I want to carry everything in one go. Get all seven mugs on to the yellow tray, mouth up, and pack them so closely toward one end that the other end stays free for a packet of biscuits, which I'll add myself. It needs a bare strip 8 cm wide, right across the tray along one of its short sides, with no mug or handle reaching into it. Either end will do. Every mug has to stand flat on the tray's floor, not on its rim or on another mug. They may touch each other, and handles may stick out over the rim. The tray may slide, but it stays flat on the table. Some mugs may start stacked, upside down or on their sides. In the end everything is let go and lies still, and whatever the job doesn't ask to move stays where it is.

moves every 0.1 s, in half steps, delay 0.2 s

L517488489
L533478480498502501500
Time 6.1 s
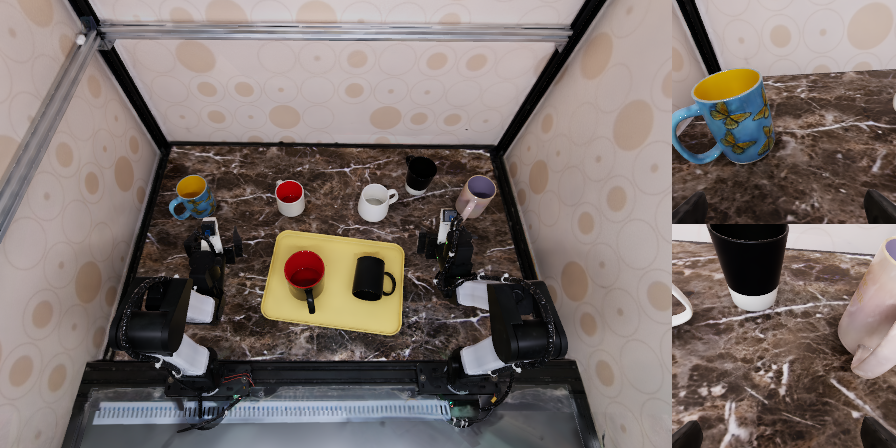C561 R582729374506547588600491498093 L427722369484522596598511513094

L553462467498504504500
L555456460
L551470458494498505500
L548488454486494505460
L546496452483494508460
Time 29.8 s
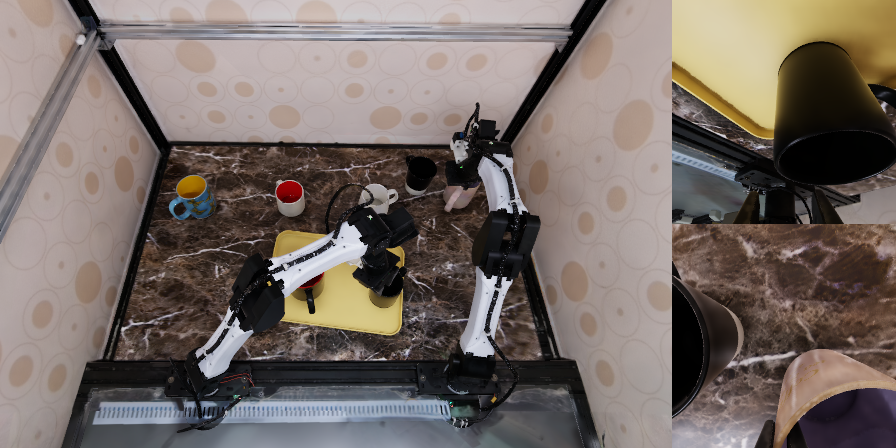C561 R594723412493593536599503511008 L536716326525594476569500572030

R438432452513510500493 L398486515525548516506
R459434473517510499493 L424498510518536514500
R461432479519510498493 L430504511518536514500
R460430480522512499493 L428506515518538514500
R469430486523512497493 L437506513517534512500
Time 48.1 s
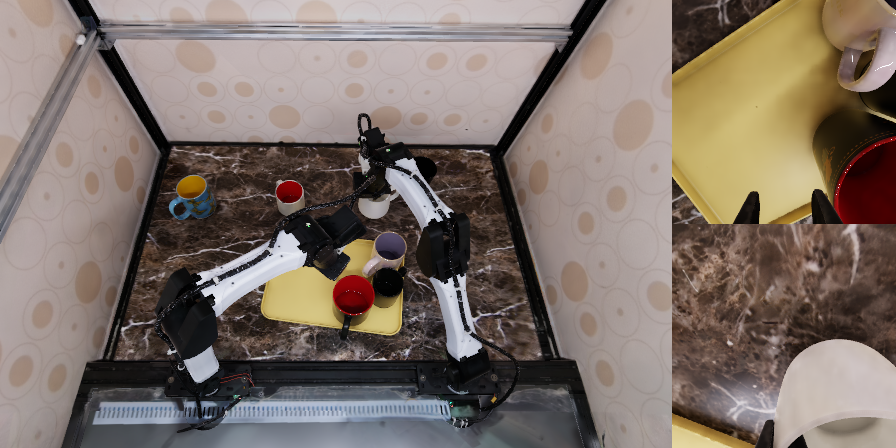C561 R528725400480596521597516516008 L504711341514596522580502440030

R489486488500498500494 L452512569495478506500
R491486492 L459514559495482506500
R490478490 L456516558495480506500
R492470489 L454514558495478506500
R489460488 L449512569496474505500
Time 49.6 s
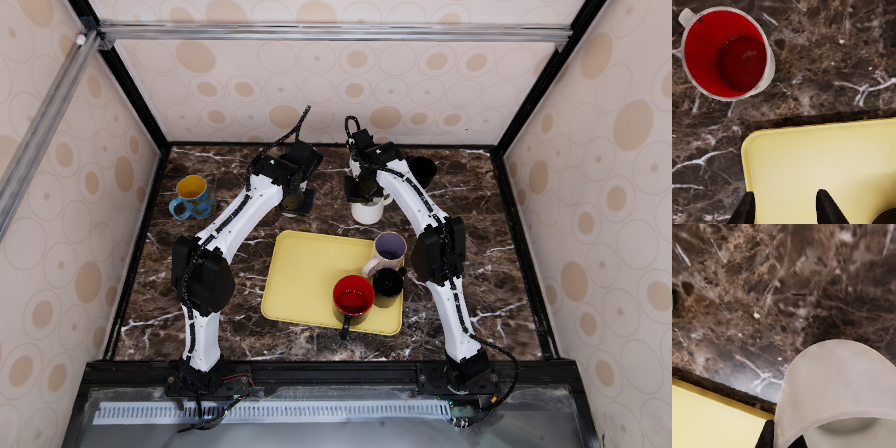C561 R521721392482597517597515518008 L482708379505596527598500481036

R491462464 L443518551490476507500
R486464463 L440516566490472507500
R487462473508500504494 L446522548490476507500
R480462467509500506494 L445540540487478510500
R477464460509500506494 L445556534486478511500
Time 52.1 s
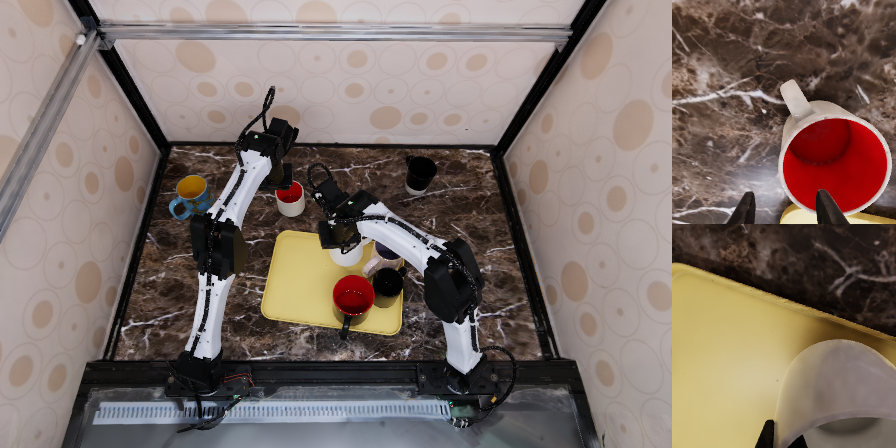C561 R505723360481597517597516520008 L465720401495597523600503509036

R502500499507500502494
R501494502508500504494
R501490502508502504494
R501488502507502502494
R501482502507500502494
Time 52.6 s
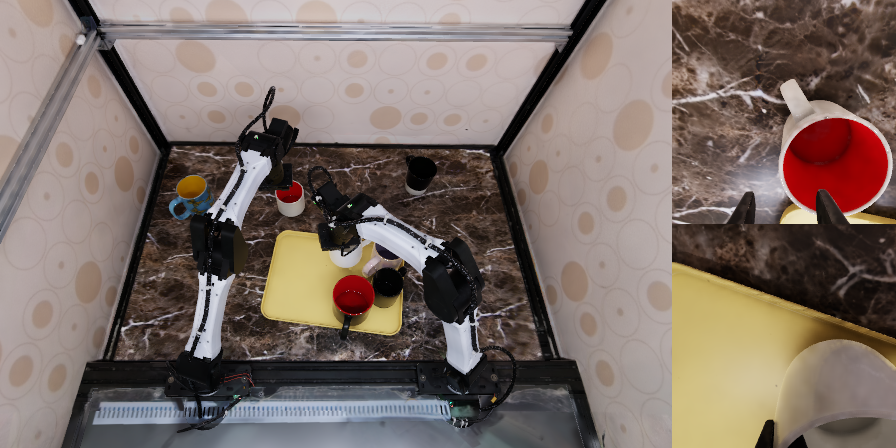C561 R505726360481597517597516520008 L465720401495597523600503509036

R501482502507500502494
R501482502507500502494
R501484502507500502494
R503488500
R500494500
hold
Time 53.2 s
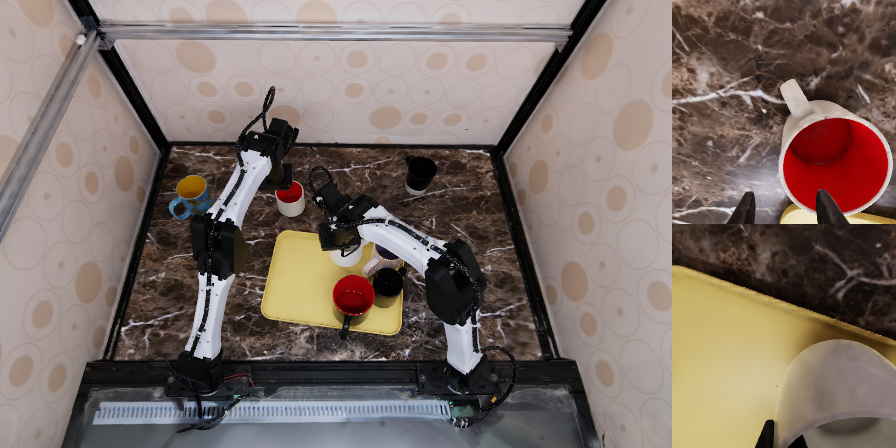C561 R505724360480596520597516520008 L465720401495597523600503509036

hold
R500504500
R500504500
R500504500
hold
R502504499
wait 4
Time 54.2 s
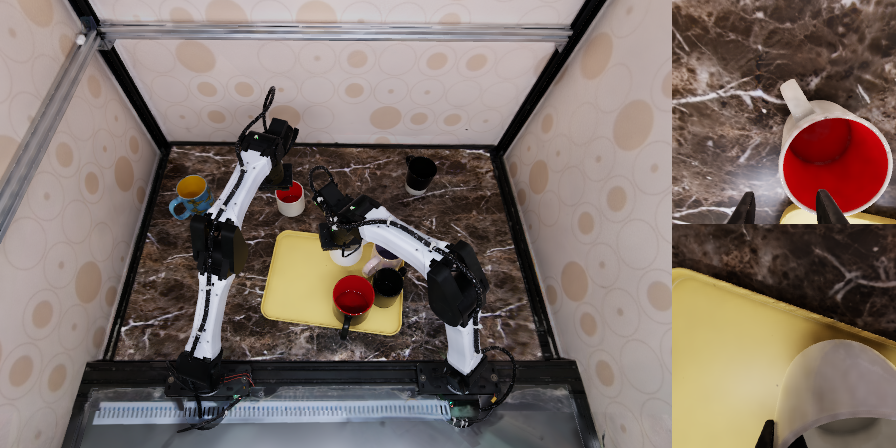C561 R506724360480596521597516521008 L465720401495597523600503509036

R500508500497502500494 L498516504
R500514503494502499494 L496534508
R504522502494502499494 L496544511500502500500
R507530500494500499494 L498536514
R510534500494500499494 L497526520506502498500
R509532498494500499494 L499514518506502498500
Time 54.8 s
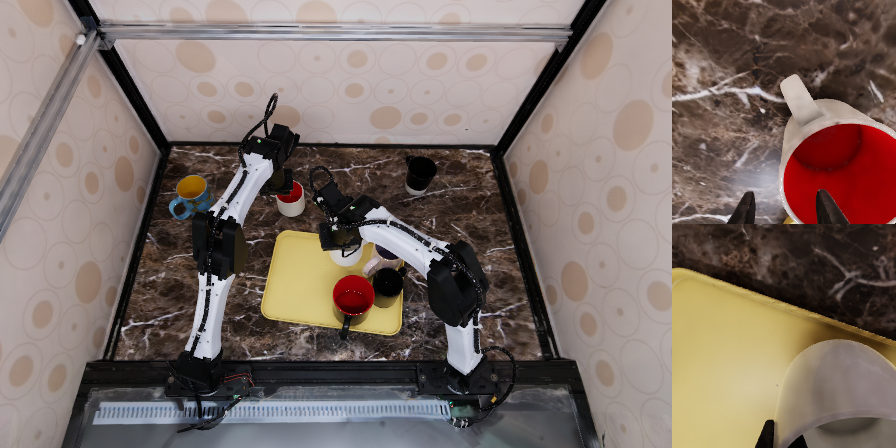C561 R506724360480596521597516520008 L465726401494598520600504509036

R508522501 L499508516504504499500
R512516503 L498506511
R518514504 L499512508
R521510501 L498516507
R520504503 L496518505
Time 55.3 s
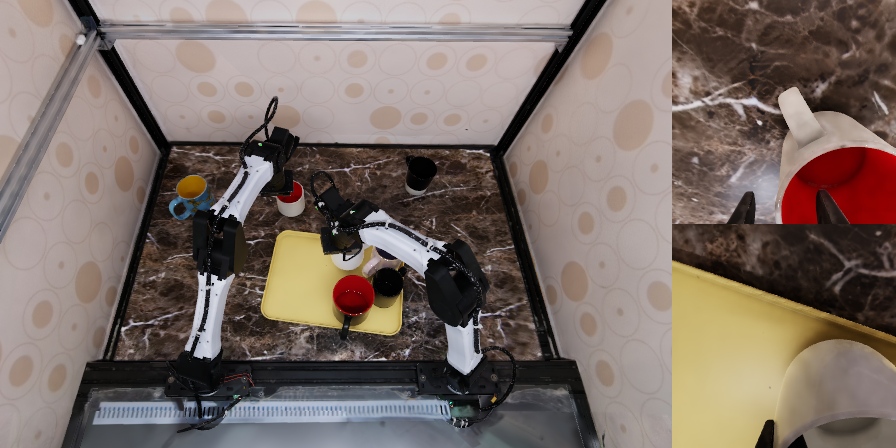C561 R507728359481596519597515520008 L465729403494597523600504509036

R515496503 L496518505
R511496502 L495514504
R508496501 L496510505
R507496500 L497510502
R507496500 L497510502
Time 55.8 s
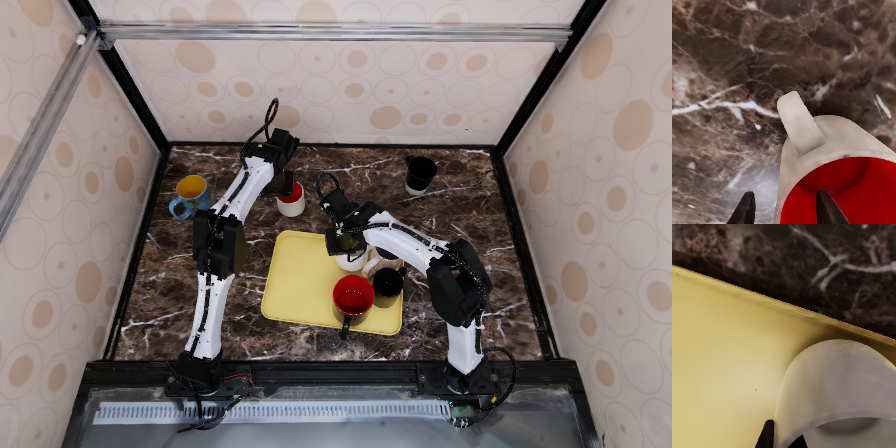C561 R510730359481596519597515519008 L465731403495597523600503509036

R507496500 L497510502
R504496499 L497508500
R502496499 L498508501
R499496496 L500508500
R499496496 L502508499
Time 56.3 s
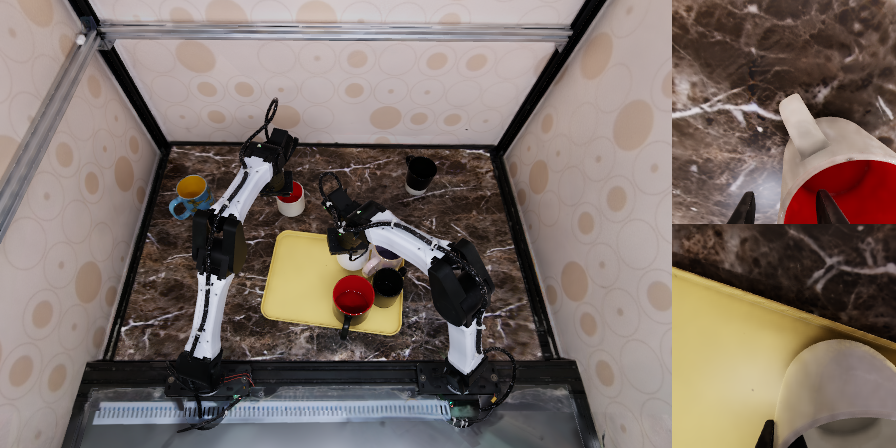C561 R511730359481596519597516520008 L464731404495597523600504508036

R500498497 L502508499
L502508499
L502508499
L502508499
L500508500
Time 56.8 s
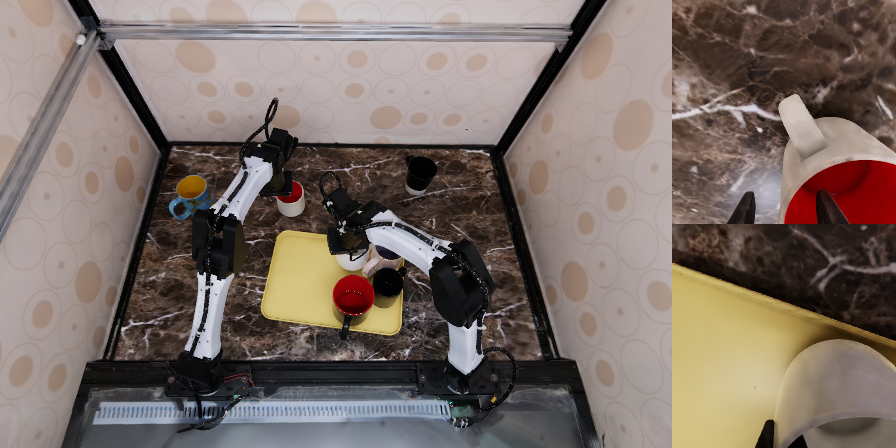C561 R511729359480596518597517520008 L464731404495597523600504507036

L500506500
L500506500
hold
hold
hold
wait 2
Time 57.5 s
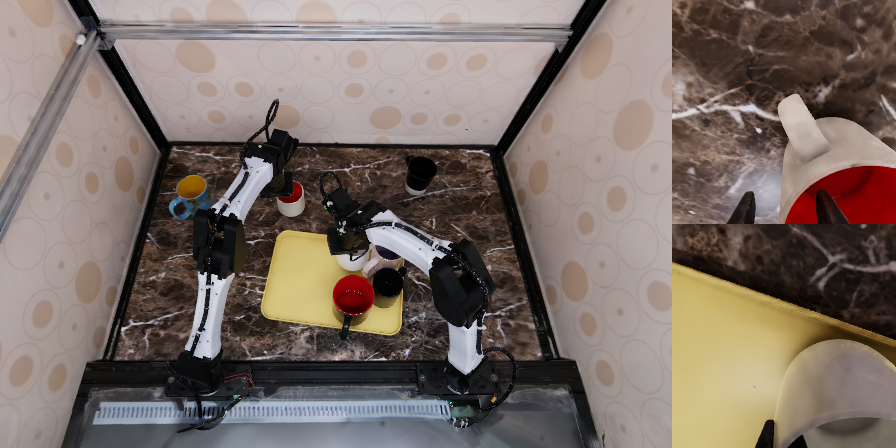C561 R511729359480596518597516520008 L464732404495597522600504507036

hold
hold
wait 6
R500500500500500500524 L499500498500500500464
R500500500500500500524 L499500498500500500464
R500500500500500500518 L499500498500500500486
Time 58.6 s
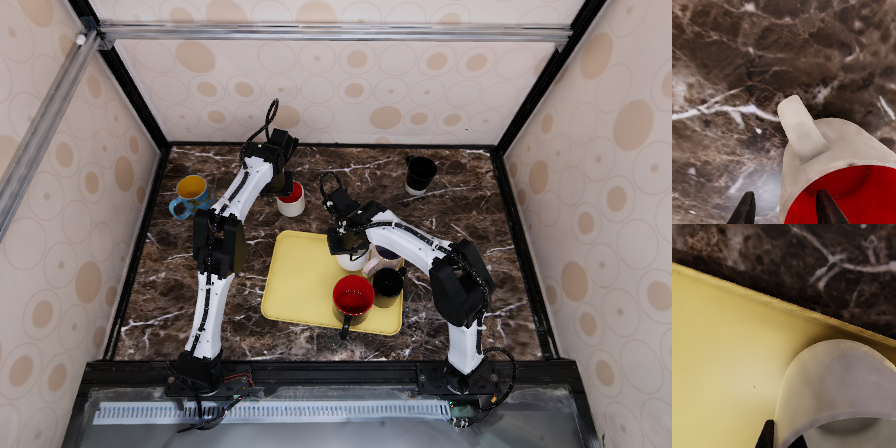C561 R511729359480596518597516520010 L464732404495597523600504507025

L502500499500500500494
R500504500 L502500499500500500494
R500504500 L502500499500500500494
R503492498 L502492499
R506478495 L502484499
R510462493 L502472496
R512448493 L503462498500498500494
R522438509 L510452487503492500494
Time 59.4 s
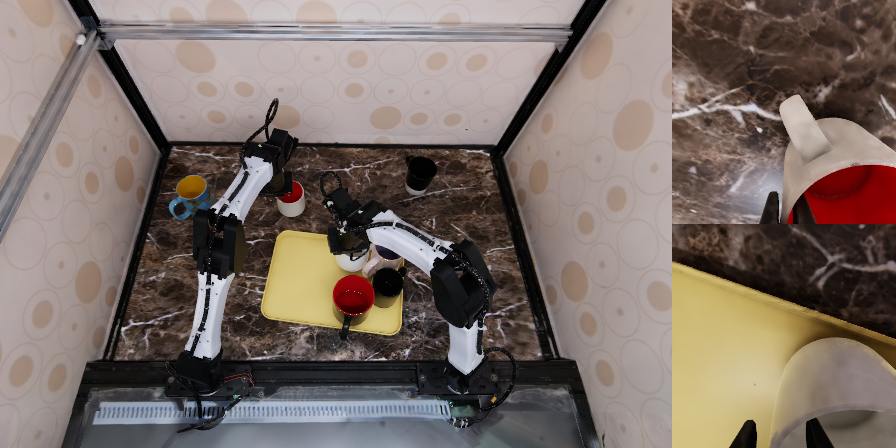C561 R511728358480596518597516520030 L464732403495597522600504507007

R536436521503498498500 L517446477506488498494
R553452540504496495500 L519448468506484498494
R562468551504492492500 L524438462509484498494
R565480559504490492500 L526426462512484499494
R543490540502490493500 L519428475513486497494
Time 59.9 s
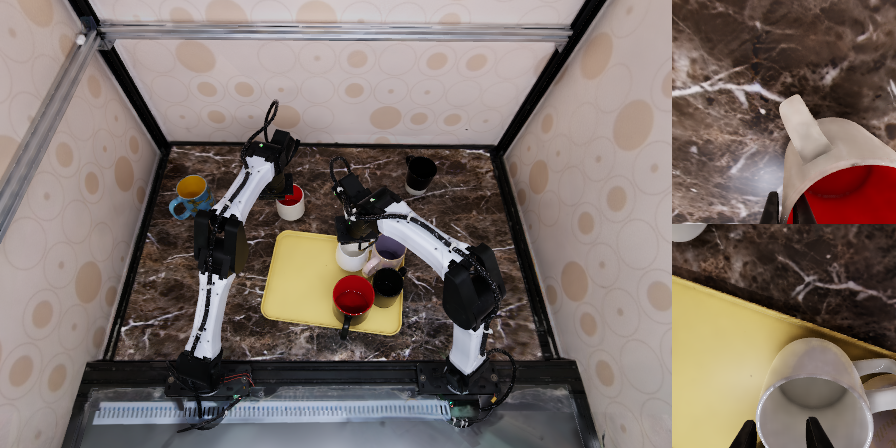C561 R517718363480596521597516520030 L465731399493598517599505512007

R540498540501488492506 L515428471516482498494
R541504544501488492506 L513430465516478498494
R549504558503486490500 L516432452514476499494
R542512546501490492500 L518432471518482497494
R542516546500490490500 L521434469518480497494
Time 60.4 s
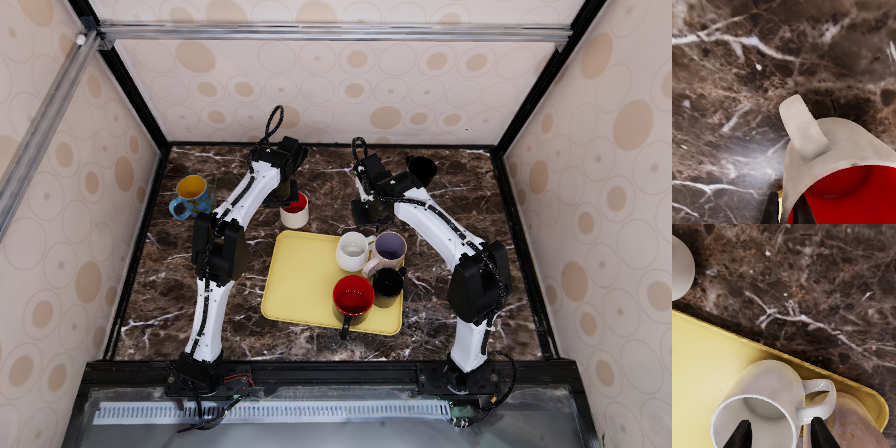C561 R527712373481595526596513524036 L468728390490599514598507520007

R542514548500488490500 L519438465518476497494
R549510564503486490500 L519440455516474498494
R542512548501490492500 L516442468516480498494
R544512547500490490500 L517440467518478497494
R542512548500488490500 L514442459516474498494
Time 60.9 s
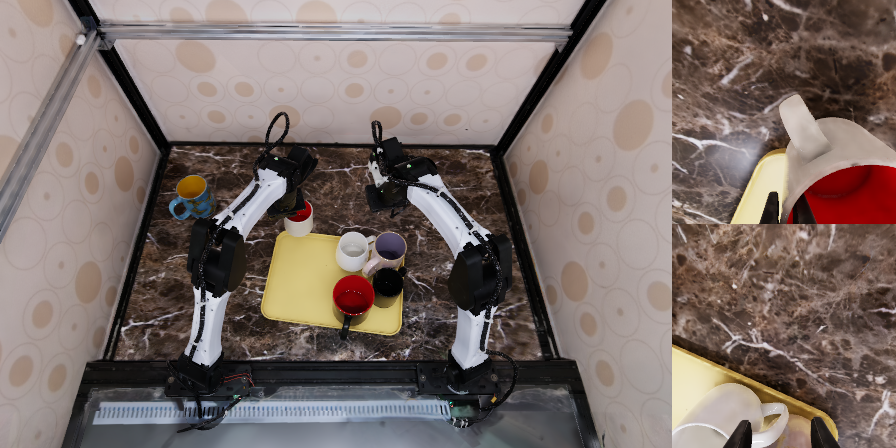C561 R537710384483594531596508528036 L472725381488598513595507530007

R549508561503486490500 L516444445514472499494
R541516544500490493500 L512446460514478499494
R546514543498490491500 L514446456514478499494
R542512548498488491500 L511450452514474499494
R546506560501486492500 L510450440513470500494
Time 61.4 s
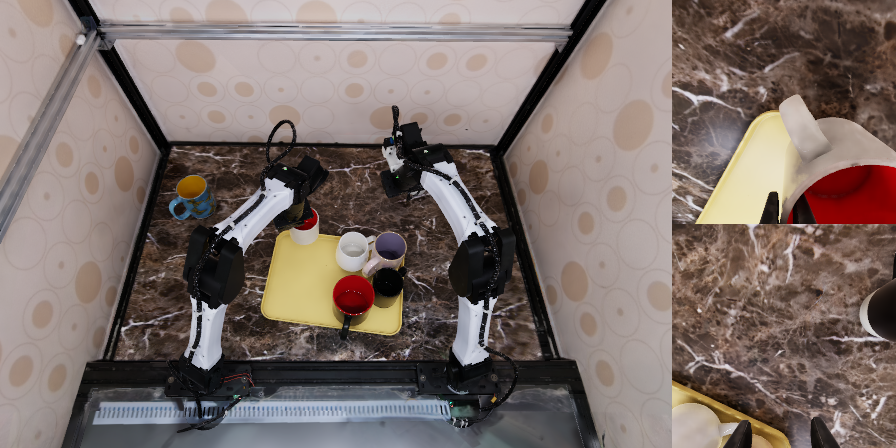C561 R547708395486593535595502531036 L477722372487598514591507541007

R537514542498490494500 L510452457514478499494
R543518540497490492500 L513452455513478497494
R543518543495490494500 L510454447512476499494
R548514559498488494500 L510456434511474502494
R538524539496490495500 L507458450510480500494
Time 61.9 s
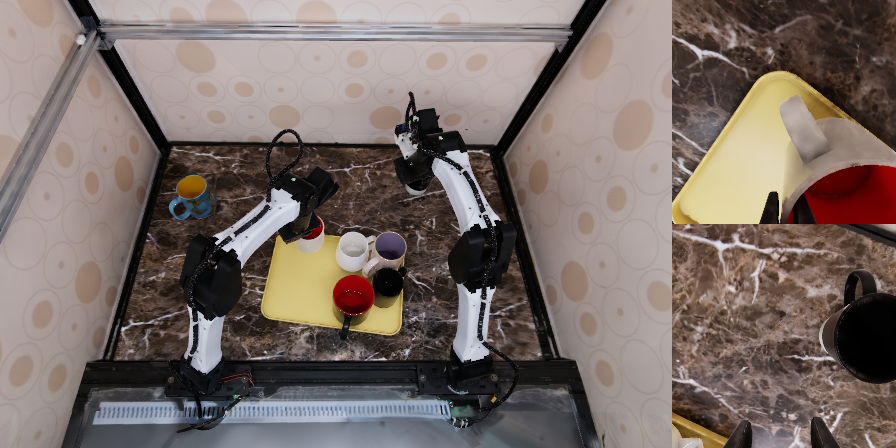C561 R556704405488591539593497535036 L481720363485598514586506551007

R531542531492492496500 L510460444510484500494
R521556527490490497500 L513464437508484501494
R514556535494490499500 L511466436508486501494
R505574526493492500500 L519474430508490501494
R501576522493494500500 L519482433508490501494
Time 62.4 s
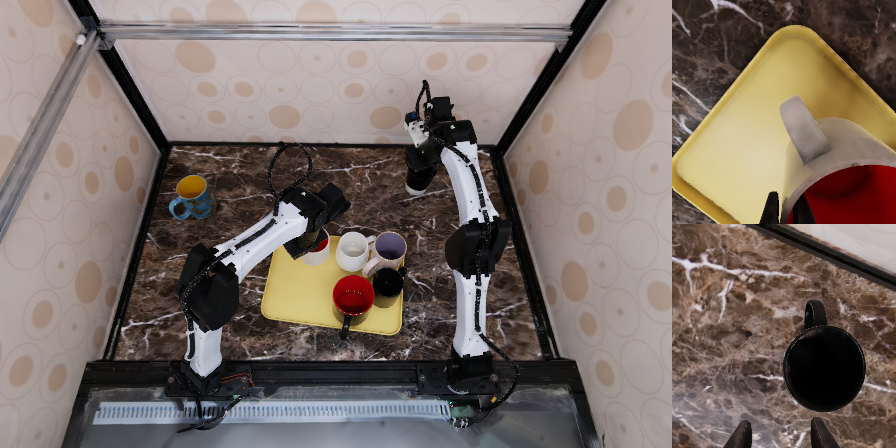C561 R564704415491590543592492538036 L486718352484598513581506558007

R496568521494496502500 L508484448508490501494
R493556518495496504500 L505494466510492500494
R494548512495498504500 L501500482510492497494
R494540509495498504500 L502504489510494497494
R495536506495498504500 L504496495510496497494
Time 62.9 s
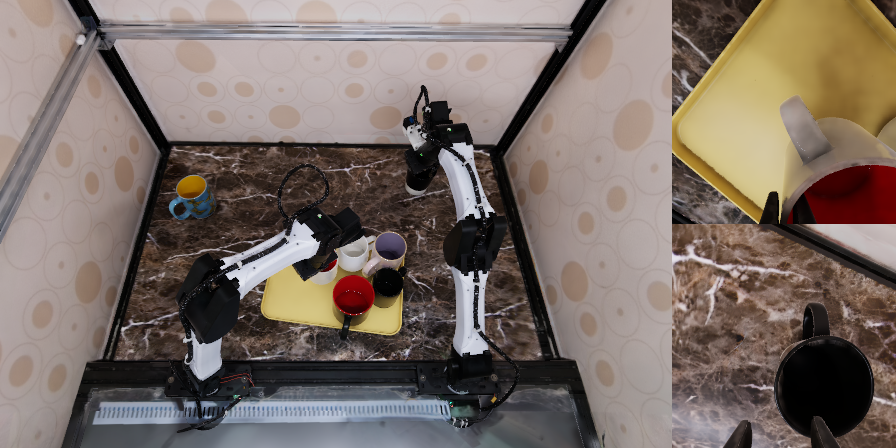C561 R565711418491591541591491540036 L490721340482598512580508560007

R495534506495498504500 L503494498512498496494
R495534506495498504500 L500494500510498497494
R495532504494498502500 L497496500509498498494
R498528501 L497494502509498498494
R500514500 L500494503510498497494
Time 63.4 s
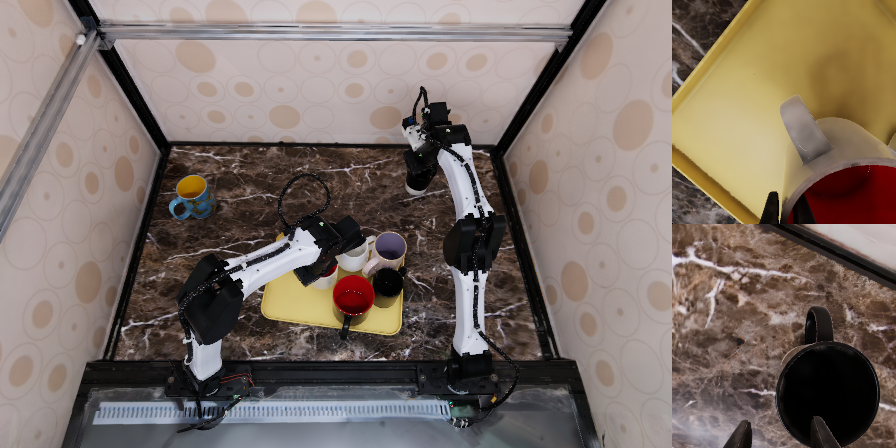C561 R564713418490591541591492540036 L491725339482598512579507561007

L498498501509498498494
R500492500 L497494500509498498494
R500492500 L498488501509498498494
R500492500 L497484502507500500494
R500492500 L497480502507500500494
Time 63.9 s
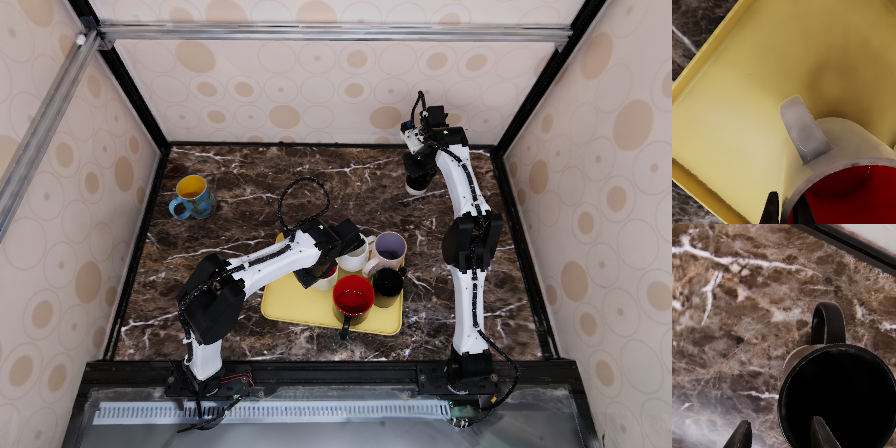C561 R564717419489592538591493541036 L491728339483598512578506562007

R500492500 L496480501508500501494
R500492500 L496480501508500501494
R500496497 L496482501507500500494
L496484501
L494488502
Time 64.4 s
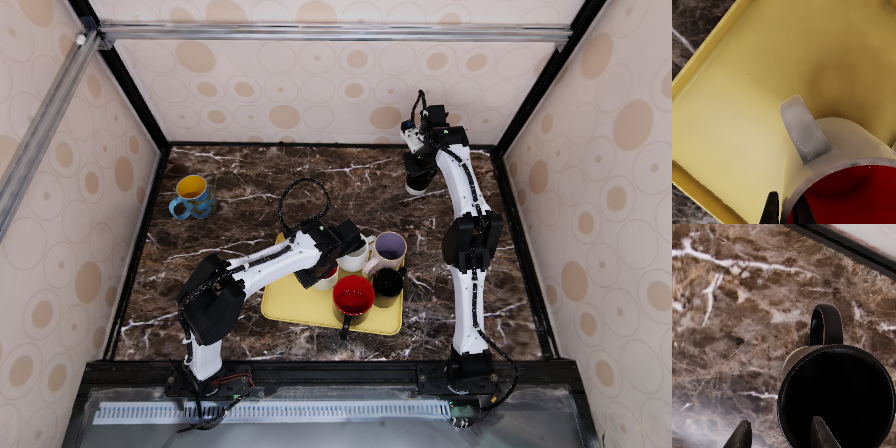C561 R564716419489591539591493541036 L491728339483598514579505562007

L496496501
L496500498
L496502498
hold
R498492501
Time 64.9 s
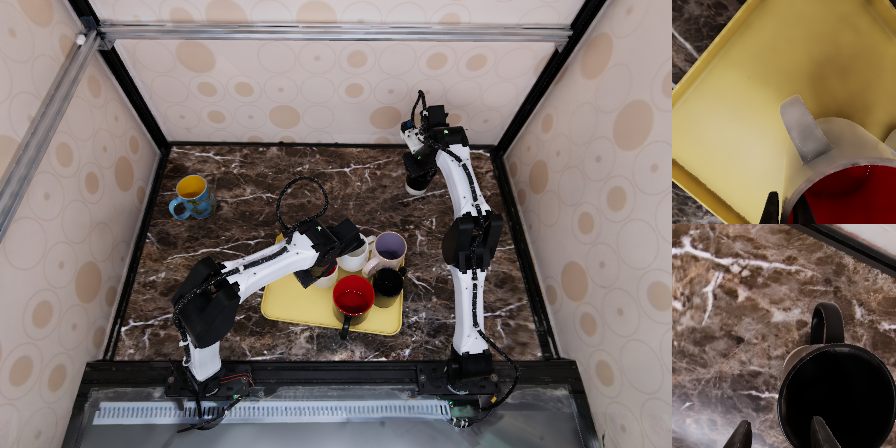C561 R564716418489592538591493541036 L491726339484597516578503562007

R500490503
R500490503
R500490503
R500490503
R500490503
R500490503
R500490503
R500490503
R500490503
R500490503
R500492503
R500496500
hold
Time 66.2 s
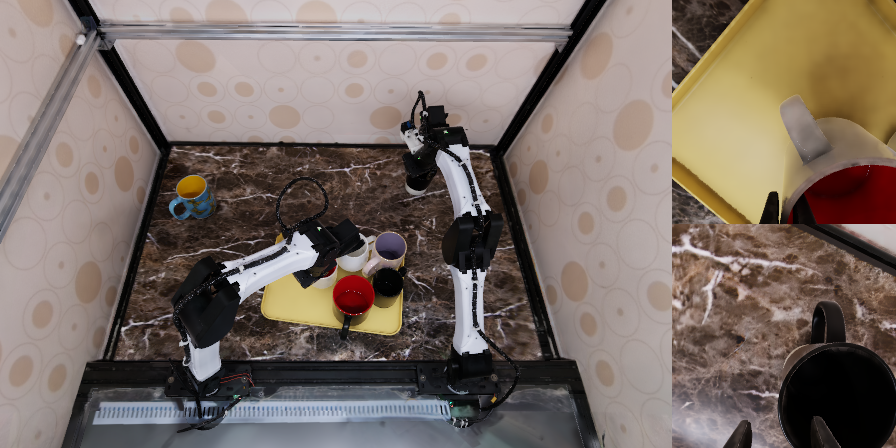C561 R564716418489592538591493541036 L491726339483597516578503562007

hold
hold
R502504499
R502506499
R500506497
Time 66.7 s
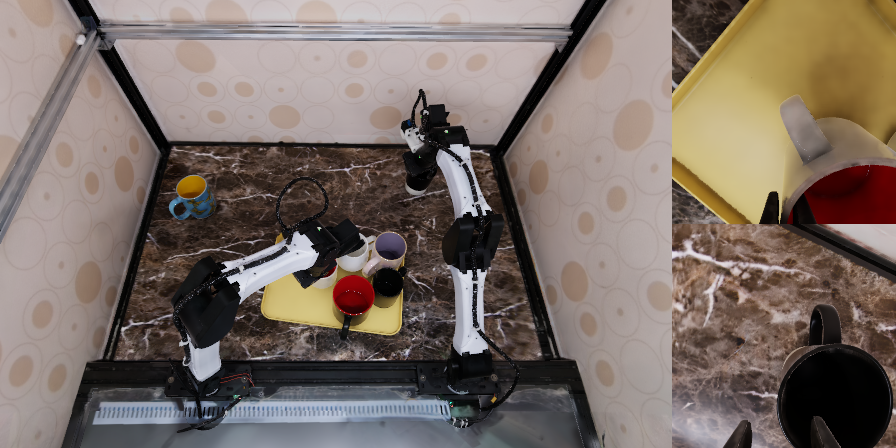C561 R564715419489591539591493541036 L491726339483597516578503562007

R500520503 L497502500500502497494
R499534508500502500500 L493506498500504493494
R500544513 L500512500500504493494
R499542516 L512516503501504492494
R499532518 L523518507501504492494
R498522517 L522518506501502492494
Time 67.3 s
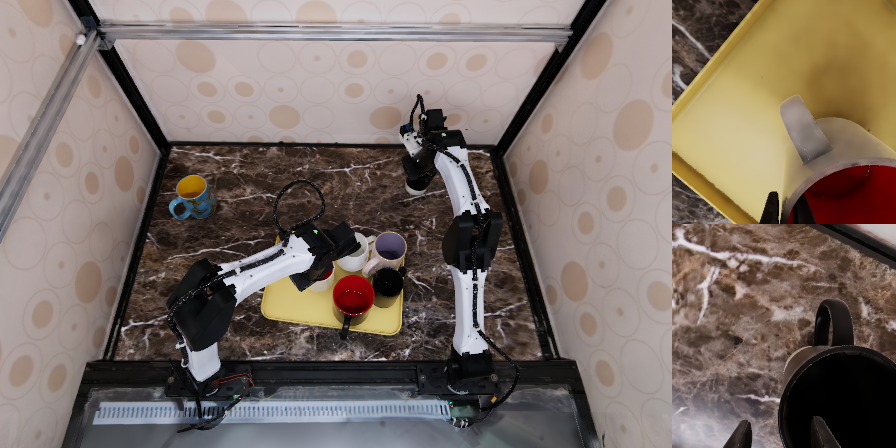C561 R564720419489592538591494541036 L489727337483597515579504561007

R497524512 L526516505501502494494
R497524510 L528516504
R498528507497504500500 L530516503
R499534506 L534518502
R501538504494504499500 L538518504
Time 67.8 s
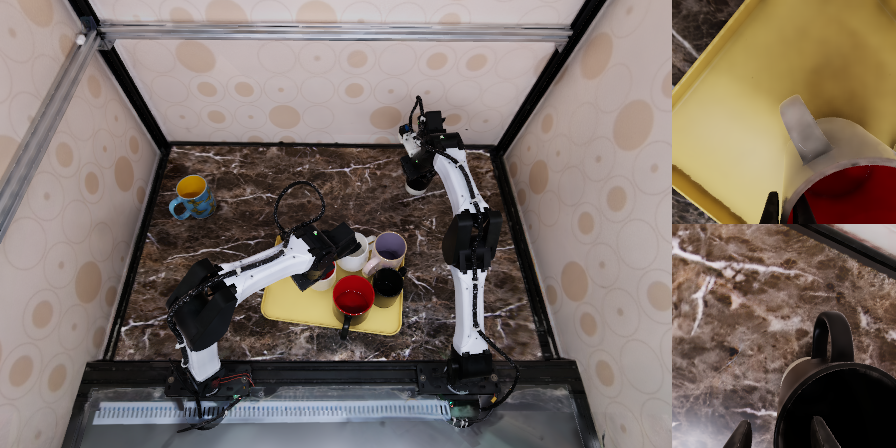C561 R564722421489590541591493541036 L490728338485597517579502561007

R504540505494504499500 L538518506
R502540503494504499500 L533514507
R501542502493504500500 L526510508
R503542500493504500500 L523510507
R503540500492504499500 L523510507
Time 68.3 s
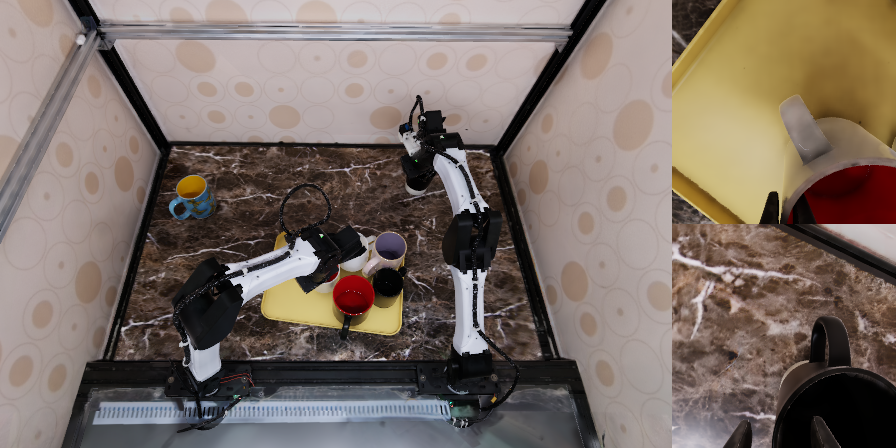C561 R564721422489590542591492541036 L492729337485597517580502560007

R500540500492502499500 L523510507
R500540500492502499500 L520508507
R502536499493502500500 L514506505
R502528499494502499500 L508502501
R500512500
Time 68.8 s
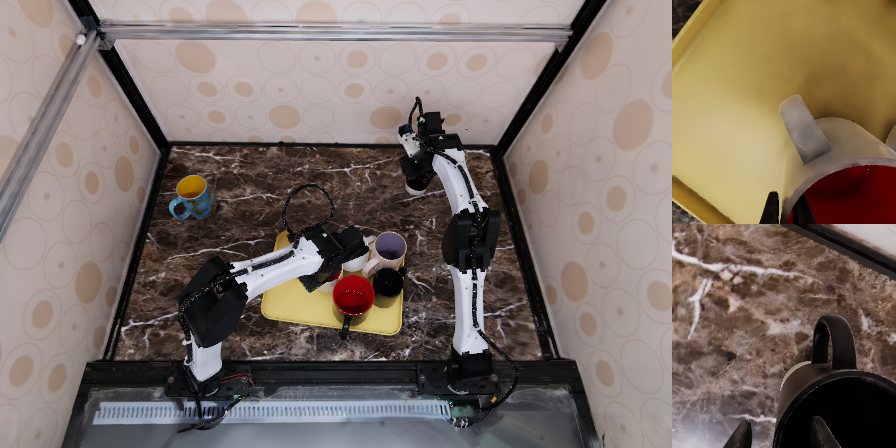C561 R564724422489591541591493540036 L494730338486598517580501560007

hold
hold
hold
hold
hold
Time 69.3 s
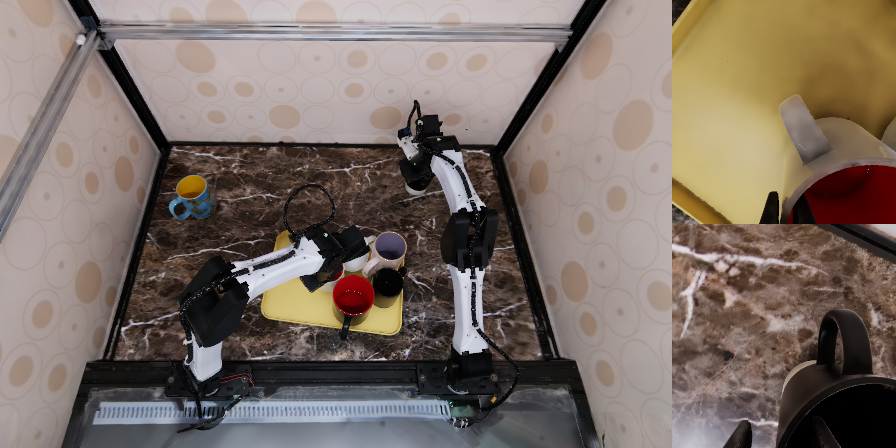C561 R564727422489591539591494540036 L495731338487598517580501561007

R500498500500500500464 L497500500500500500524
R500498500500500500464 L497500500500500500524
R502500499500500500487 L497500500498500501518
R499502498498500501494 L495502496
R499500498498498501494 L494504495
R498500497498498501494 L491506494
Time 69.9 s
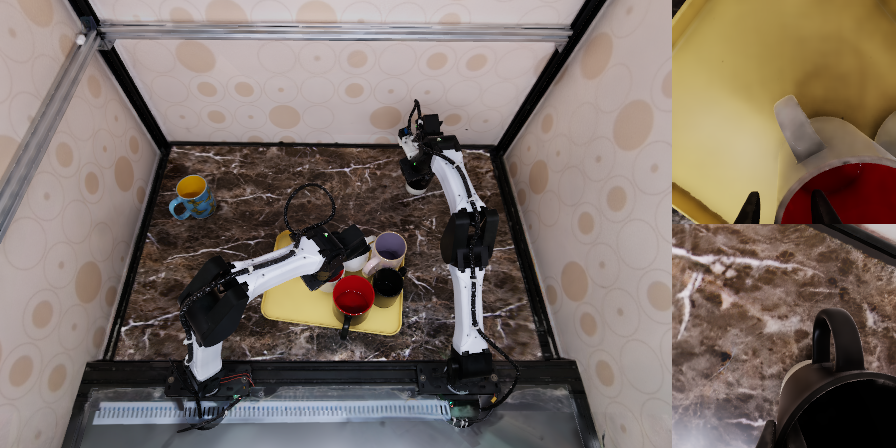C561 R564726422490591540592493539007 L496730339488598517580499561030

R498488494 L494492492
R497474492 L497478490
R492454486501500502494 L500462490
R486434485506500501494 L504452489
R471412485512502503494 L485450497500502503500
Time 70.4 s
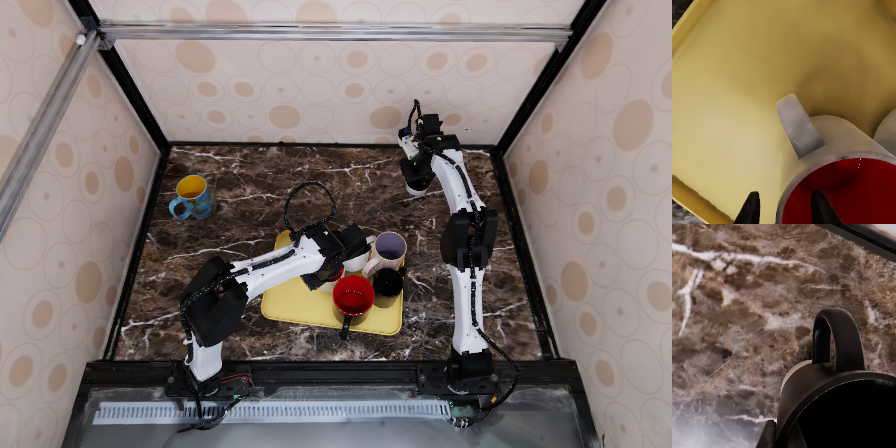C561 R564726421490592538592493539007 L496728339487598517579500561030

R455388477515504503494 L465448504500504503500
R437382473516504505494 L439456519501508504500
R427378477519504505494 L423458534504512502500
R430382481521506504494 L413464544505516504500
R456396491520508503494 L432480529504516505500
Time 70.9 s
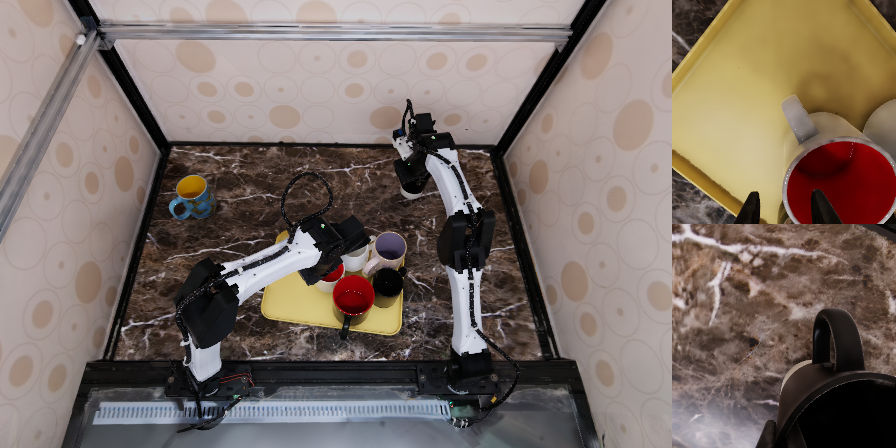C561 R557723417489593535592496539007 L493721340487598517580500560030

R460400490521510501494 L436488531504520505508
R457398490522512503494 L434490535506522505508
R446400486522512503494 L423488544508522504500
R453404488522508503494 L439484539510518503500
R449404483524508505494 L442484542510520503500
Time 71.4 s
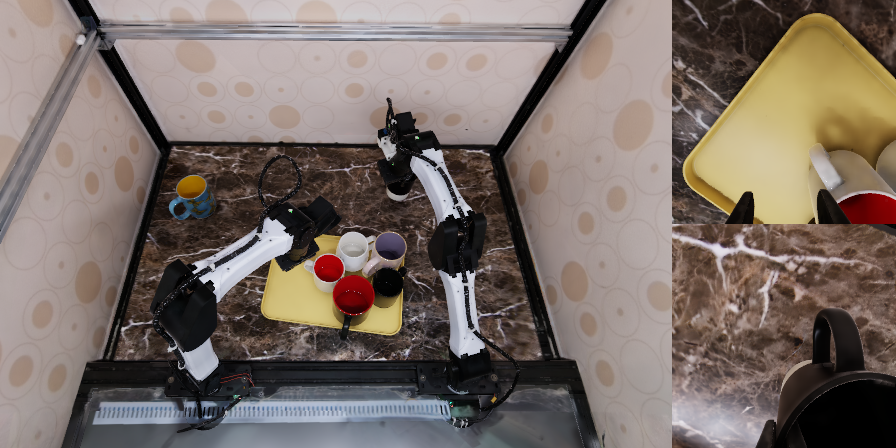C561 R546719412489593535593497537007 L479718347487597518583501555037

R450404480524510505494 L438486545508524504500
R446404478524512505494 L428486547509526506500
R456408488525510506494 L441488538508520504500
R452414484523510507494 L444486538510522503500
R453416481524512509494 L442484542510524503500
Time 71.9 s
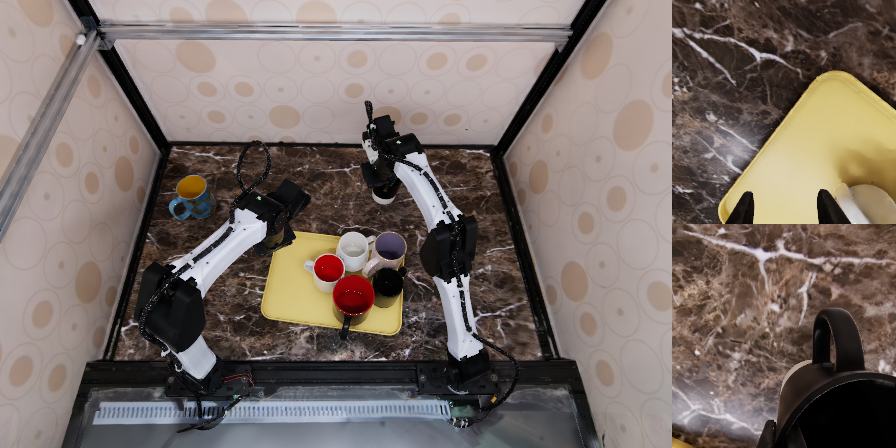C561 R534715407490593536594497535007 L465716355487597521587502550037

R446414478527514509494 L431482548510526503500
R455412487527512509494 L445484540510522500500
R447410487528510511494 L449482539510524500500
R449412486530512513494 L448480544513526500500
R445414481528514511494 L439476552513528500500
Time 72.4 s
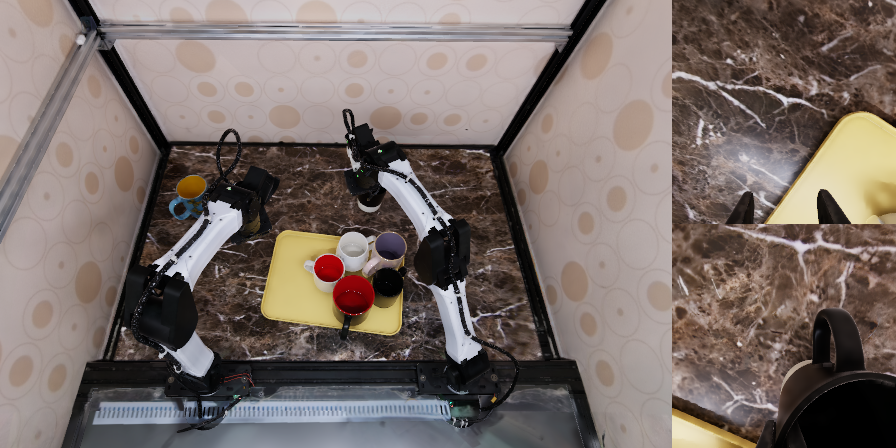C561 R523714399489593536595499532007 L451714362486596523590503543037

R456414486527512509494 L450476546513522500500
R451414485527512512494 L450472550513524500500
R451414482527512512494 L451470558516526501500
R446414476526514511494 L440472566516528501500
R457416483524512512494 L450482556513522500500
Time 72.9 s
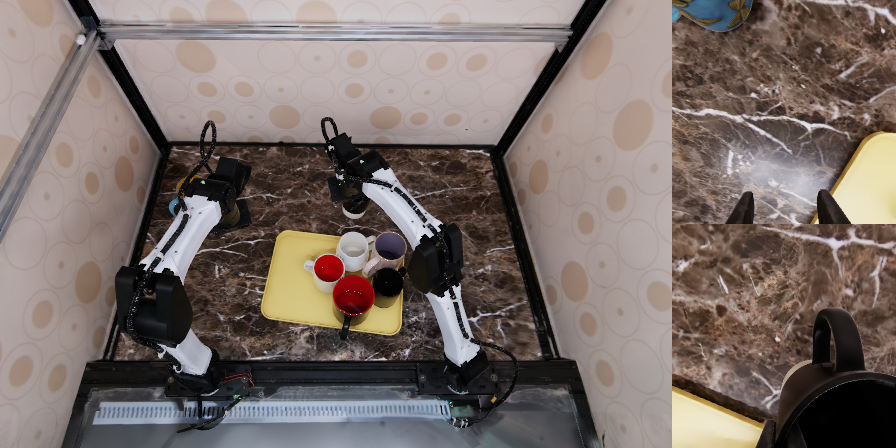C561 R512714393489592538596500529007 L440712367488596526594503533037

R453418478523512510494 L450486556511522502500
R455418477521512511494 L448484557511524502500
R451420472523514510494 L438478567514526502500
R459426479522512509494 L448480557512522503500
R459438473518512507494 L447480556512522503500
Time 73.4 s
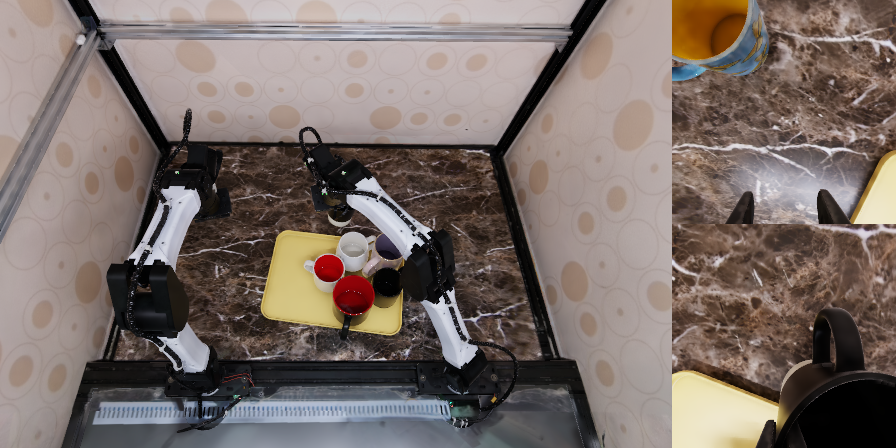C561 R501712386488591540597501525007 L427709375491595530597502525037

R460444470516512505494 L445478557512524503500
R456454468514514502494 L435476563511526502500
R466466475511512502494 L445482550510520503500
R469486473510510500494 L445486547507520502500
R480500470509512498494 L445488547507522502500
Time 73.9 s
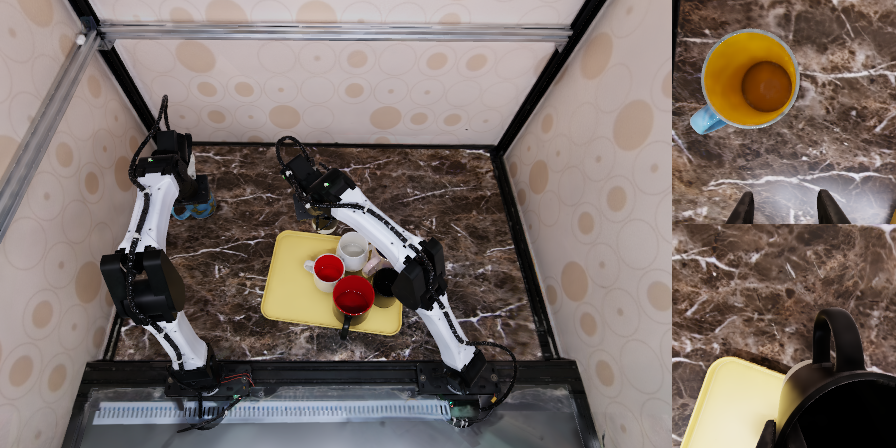C561 R491707377487589543597503523007 L414706384492594534599502517037

R479504469510512497494 L436486559508524501500
R480496477512510499494 L448490544508520501500
R482498486510508497494 L452502539507518502500
R490506497510508493494 L465508537507518502500
R497514502507510490494 L467510545508516501500
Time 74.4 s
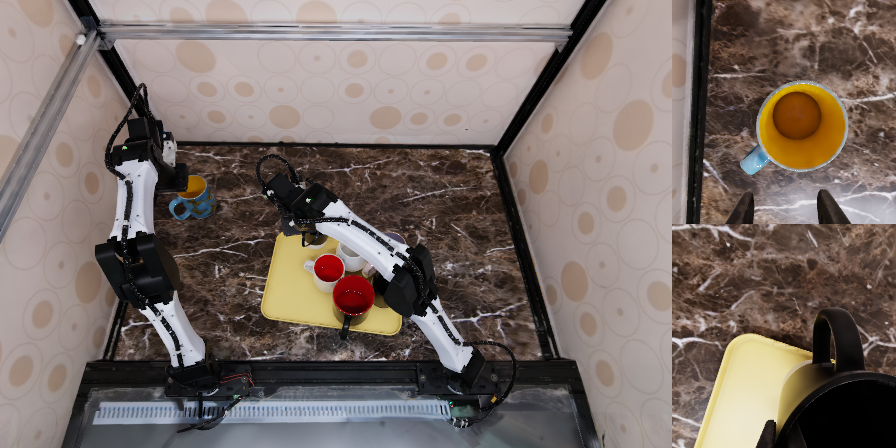C561 R485712368490591540598502520007 L401705391494593536599503510037

R500510503507508490494 L470510543508516501500
R501490504511506494494 L476504531508512501500
R504482505512504496494 L484506525508508501500
R504480509515504496494 L493508523508508501500
R504484512514504495494 L495512526508506501500
